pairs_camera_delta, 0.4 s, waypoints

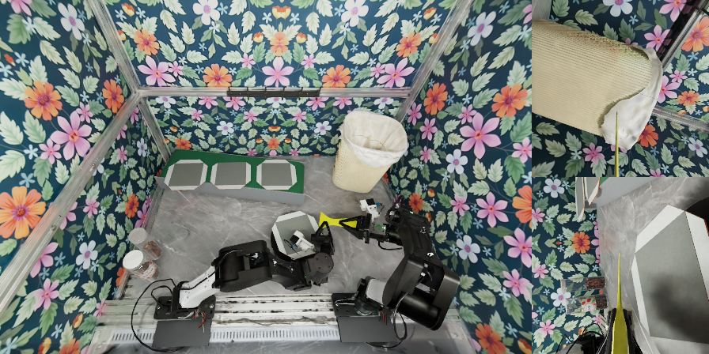R 271 164 781, -85 -11 51, 33 64 69, 7. L 214 172 800, 27 -77 58, -33 -64 -69, 3. Camera 898, 1 -64 -77

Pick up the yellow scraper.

R: position x=+0 y=+0 z=+0 rotation rx=-0.1 ry=+0.0 rz=+0.0 grip=-7 | L: position x=+0 y=+1 z=+1 rotation rx=-0.1 ry=-0.4 rz=+0.3 grip=+32
